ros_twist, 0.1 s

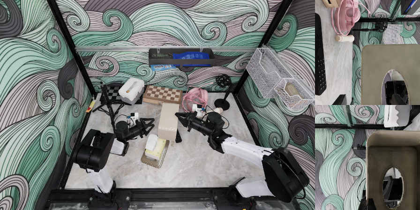R 331 -35 256, 56 83 -4, -2 -4 -100, 1. L 346 98 161, 51 -86 -3, 0 -3 100, 52. Camera -137 75 878, 65 -1 -76, -1 -100 0

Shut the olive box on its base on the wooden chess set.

right_twist: {linear: {x: 0.000, y: 0.000, z: 0.000}, angular: {x: 0.00, y: 0.00, z: 0.00}}
right_gripper: {position: 0.000}
left_twist: {linear: {x: -0.011, y: -0.075, z: 0.015}, angular: {x: 0.00, y: 0.00, z: 0.00}}
left_gripper: {position: 0.051}
